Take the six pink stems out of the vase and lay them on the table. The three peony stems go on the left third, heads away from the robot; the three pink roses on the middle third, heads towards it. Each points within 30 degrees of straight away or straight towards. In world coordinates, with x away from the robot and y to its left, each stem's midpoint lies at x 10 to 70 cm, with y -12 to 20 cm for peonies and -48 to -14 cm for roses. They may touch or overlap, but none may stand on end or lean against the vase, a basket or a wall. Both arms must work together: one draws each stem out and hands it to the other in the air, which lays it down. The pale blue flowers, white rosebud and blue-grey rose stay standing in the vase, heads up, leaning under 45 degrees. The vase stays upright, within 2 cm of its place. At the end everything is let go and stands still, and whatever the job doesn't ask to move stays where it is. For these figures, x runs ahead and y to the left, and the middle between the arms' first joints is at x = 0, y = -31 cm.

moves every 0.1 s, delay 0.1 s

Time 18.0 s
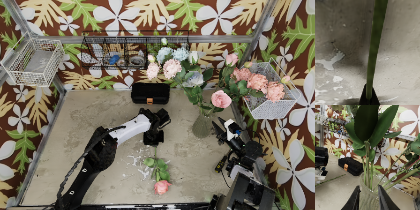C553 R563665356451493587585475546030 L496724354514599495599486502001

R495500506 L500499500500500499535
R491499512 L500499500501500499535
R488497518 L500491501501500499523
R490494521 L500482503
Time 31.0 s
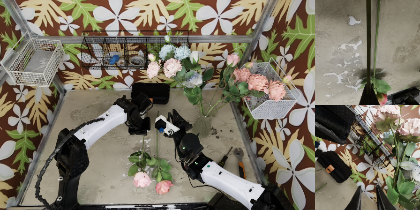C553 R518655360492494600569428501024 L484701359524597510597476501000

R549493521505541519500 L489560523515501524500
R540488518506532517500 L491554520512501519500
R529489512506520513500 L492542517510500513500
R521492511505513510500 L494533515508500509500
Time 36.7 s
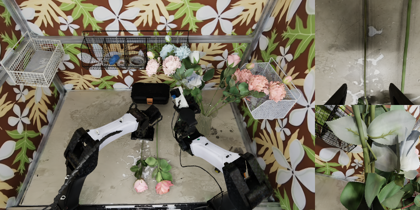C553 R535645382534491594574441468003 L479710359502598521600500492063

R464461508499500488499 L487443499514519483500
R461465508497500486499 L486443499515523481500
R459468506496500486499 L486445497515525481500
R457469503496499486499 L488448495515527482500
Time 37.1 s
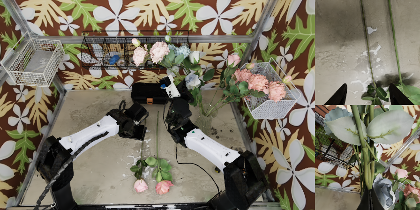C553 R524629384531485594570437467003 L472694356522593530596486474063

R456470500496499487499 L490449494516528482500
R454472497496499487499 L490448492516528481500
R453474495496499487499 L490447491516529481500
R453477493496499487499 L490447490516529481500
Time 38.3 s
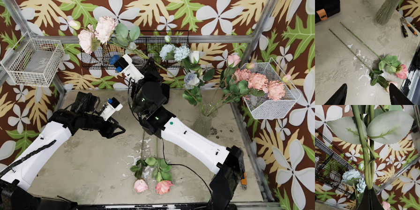C553 R493599375518479596560425473003 L460666349568568527559470425063

R490512503497501496499 L503480497505504496500
R490510503498501497499 L502481498505503496500
R490509503498500497499 L502483499505502496500
R492508502 L501485499504502497500
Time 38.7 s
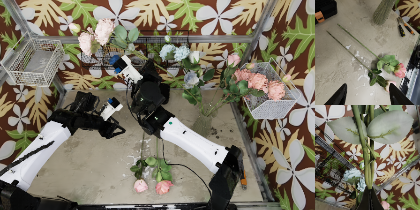C553 R491601376518481596558423474002 L460664348570567526557471423063

R495504501 L501489499503501498500
L501494501
hold
hold
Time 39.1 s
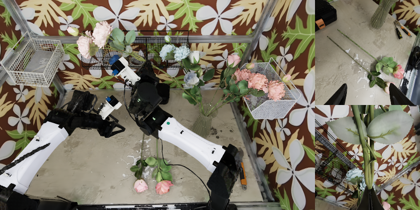C553 R490602376518481597557422474002 L461661348571564528555472422063

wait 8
R487502489498493505499 L497495500502504497500
R474505479495486509499 L494488499503508493500
R459510466492476516499 L492478498506514489500
R455509458490469522499 L493472495507519485500
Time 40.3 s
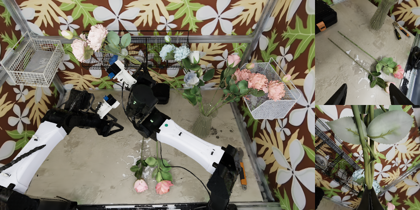C553 R482606371508486599562423484002 L458657349575560528552473419063

R463507457489464527499 L497471492508522484500
R470507459487461529499 L500473489507524483500
R478514466486460529499 L504475487506524483500
R479520470484459529499 L506476487506523483500
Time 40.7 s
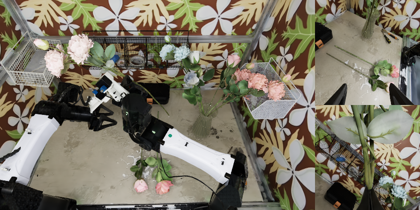C553 R472607359476495597579441517002 L455647350587546518532476408063

R483525474484457528499 L507479487505520485500
R487524476484456529499 L508481487504518486500
R496520479484456529499 L508483488502515487500
R498511476485456532499 L508486489501513488500
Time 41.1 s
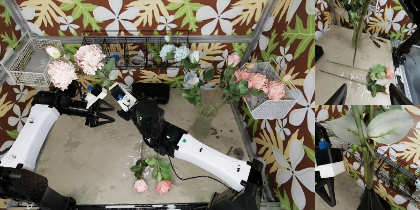C553 R468619355442502581576467555002 L457641348593535506513482402063

R501505474486454533499 L507488491500511490500
R502502471487453534499 L507489492499510490500
R505500471489455532499 L508490493499509491500
R506497470491458530499 L508493492498508492500
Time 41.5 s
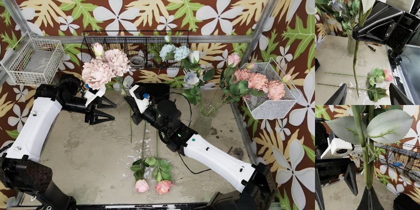C553 R471627354417494555556500583002 L459636348596528498502487401063

R506492471495464525499 L512496492497507493500
R505494476497470520499 L515498493496505494500
R504496481498480513499 L526502492495504495500
R504496485500488507499 L533506493495503496500
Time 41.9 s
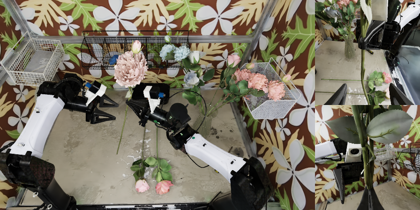C553 R472627350408478531528516595002 L462636347597525494497487401063

R504496488501493504499 L534505493497501497500
R504499493500497502499 L532500497
R504503497 L521498502
R504505499 L511499505
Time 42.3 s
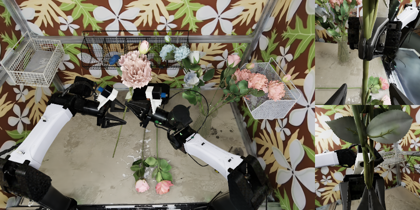C553 R472625347407474525522516596002 L472638343597522490494485401063

R504505499 L504501506
R504502500 L502504502
R503499499 L501505500
R502496498 L501506499
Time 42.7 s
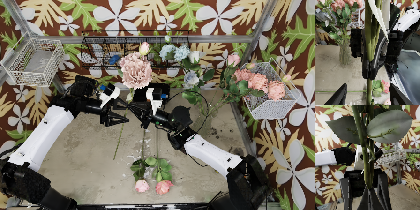C553 R472627347407475526522518596002 L473637345597521492495485401063

R502496498 L501504499
R502496498 L501501498
R501498499 L501500498
L501499497
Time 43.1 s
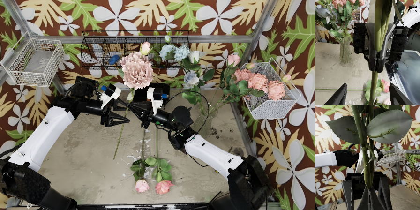C553 R473626347407474526522517596002 L473638345597522493496484401063

L500500498
hold
hold
hold
L500501499501501500460
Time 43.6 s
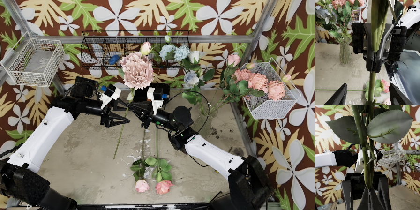C553 R473626347407474526522517596002 L473638345597522493496485401063

L500501497503501500460
L500501497503501500460
L500500497502501500475
L500499498502501500486
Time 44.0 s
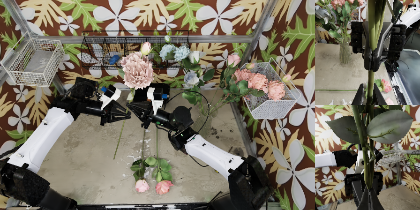C553 R473626347407474526522518596002 L473638344597522492495487401004

hold
hold
hold
hold
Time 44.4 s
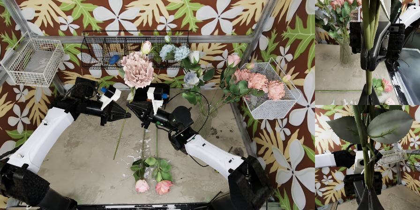C553 R473626347407474526522518596002 L473638344597522492495488401002

hold
R499500500501500500529
R500500500501500500529
R500500500501500500520
L500497501
L500497502
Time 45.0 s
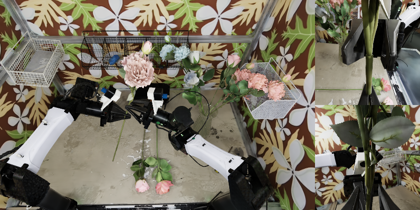C553 R473626347407474526522517596030 L473638344597523492495486401002

L501497502
R506504499 L500499502
R513506497 L499501502
R529511496498504500500 L493506502499497501499
